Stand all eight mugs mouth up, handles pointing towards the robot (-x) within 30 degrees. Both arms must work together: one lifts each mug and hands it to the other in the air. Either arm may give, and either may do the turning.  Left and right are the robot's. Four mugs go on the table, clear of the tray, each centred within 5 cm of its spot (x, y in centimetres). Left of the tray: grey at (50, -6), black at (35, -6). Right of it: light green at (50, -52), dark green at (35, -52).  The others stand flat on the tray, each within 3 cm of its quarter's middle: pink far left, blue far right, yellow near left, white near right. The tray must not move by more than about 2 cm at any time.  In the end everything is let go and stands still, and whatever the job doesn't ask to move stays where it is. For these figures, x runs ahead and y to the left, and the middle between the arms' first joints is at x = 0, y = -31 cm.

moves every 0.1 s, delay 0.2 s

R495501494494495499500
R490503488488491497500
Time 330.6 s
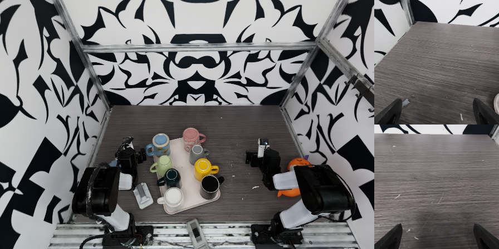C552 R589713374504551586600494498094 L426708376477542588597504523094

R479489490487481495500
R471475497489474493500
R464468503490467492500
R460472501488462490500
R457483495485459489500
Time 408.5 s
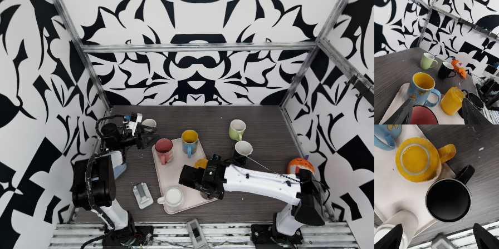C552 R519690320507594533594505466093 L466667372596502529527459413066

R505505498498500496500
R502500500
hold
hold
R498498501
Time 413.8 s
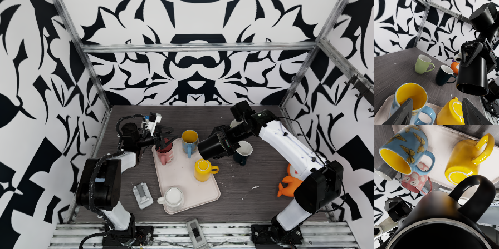C552 R523669359428570498537535414080 L486668372596502529527459413066

R455473524485492536490
R461470514488491531490
R472459505495492526490
R479451499500493522490
R484449495503493519490
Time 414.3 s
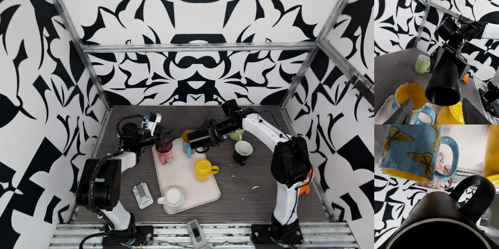C552 R512679372413547486526520406080 L486668372596502529527459413066

R486452494504493517490
R487454493504493516490
R488455494505493515490
R489459493504493514490
R492468492502494512490
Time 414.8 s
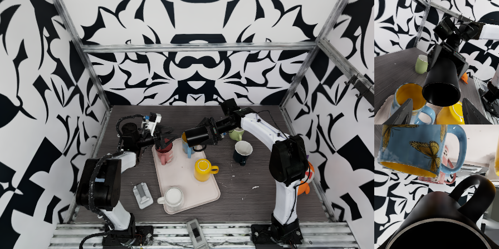C552 R510674373410542485526522406080 L486668372596502529527459413066

R496479491500496509490
R499486492499497506490
R500490494500498504490
R501493495
R501497496
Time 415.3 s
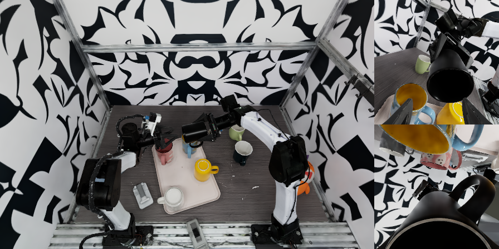C552 R507667372407533482527527408080 L486667372596502529527459413066

R501501498
R501504499
R501506500
R501506500
R501504501
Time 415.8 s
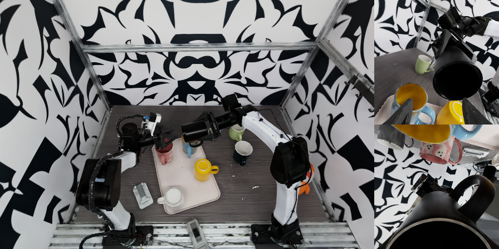C552 R507665371407532482528528408080 L486667372596502529527459413066

R501503501
R500503501
R500503501
R500503501
R500502501
R500502501 L506500504501499499500
R500502501 L513499509
R500502501 L521501513
R500502501 L525505518
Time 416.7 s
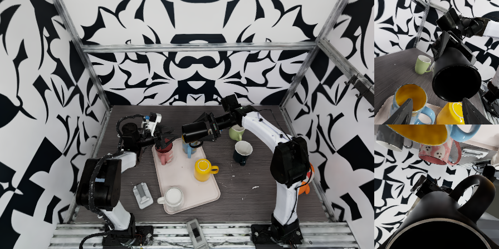C552 R507666371407532482528527408080 L488667372596502528526460412066

R500502501 L526503519501498500500
R500502501 L525500517501499500500
R500502501 L517498514
R500502501 L510499512
R500502501 L504501510500498500460
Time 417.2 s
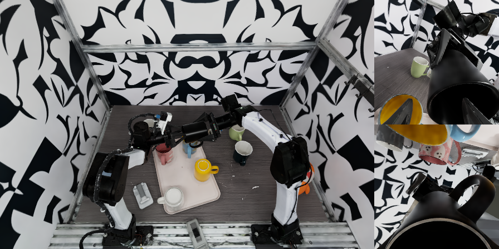C552 R507666371407532482528527408080 L498668374597501526524460411066

L502503509500498500460
L501502509500498500460
L501501508500498500472
L501500506501500500483
L503498501502502500494
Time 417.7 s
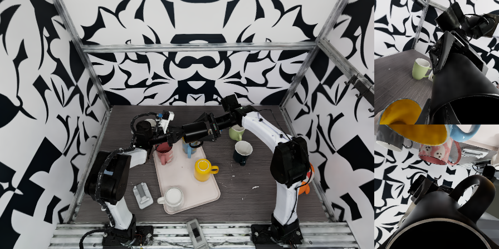C552 R507666371407532481528527408080 L499669377595502530528459413007

L503498501502502500494
L502498500502502500494
R503502497498499499515 L502498500
R505503493497498498515 L502498499
R515500491496497498513 L501498499
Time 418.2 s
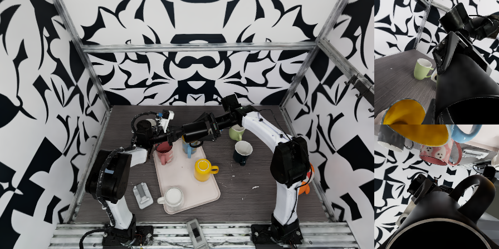C552 R508666371407532482527528408081 L499669377596502529527459413007

R524497492497497498500 L499494501
R536493498503496498500 L497492503502498500494
R546494504507496498500 L497492503502498500494
R543501501516492497500 L490499502495495503494
R536512494521487495500 L482507500488493507494
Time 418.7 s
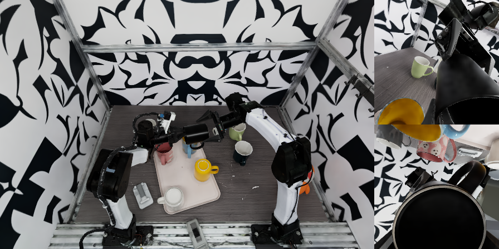C552 R516660371408534482530533410093 L500670376596503526525459412007

R527520485526482493500 L471503495485489510494
R522524481530480491500 L460496492484486512494
R521526480533478490500 L452491489484484513494
R520526479535477489500 L450493486483484515494
R518524477536476488500 L449496485482484516494
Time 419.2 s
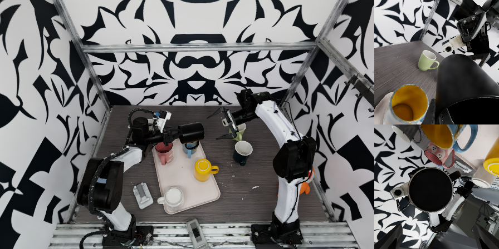C552 R526660369412543481544562435093 L490668375591517537540451422007

R518522475536475487500 L448499483480484518494
R515519475537474487500 L445502480479484519494
R512520475536473486500 L442503477478484521494
R510522478536472486500 L438505474477484523494
R510523481536472486500 L436506472476484525494
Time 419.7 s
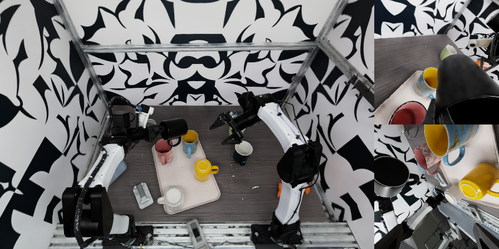C552 R529665362423561481563575483093 L468662375574543553568453444007

R510523484537472486500 L434509471474484526494
R510522485537473486500 L433514471472484527494
R509521488537473486500 L434524474469483527494
R508521490538473486500 L436532474467483527494
R505523494538473486500 L446540476465483524494
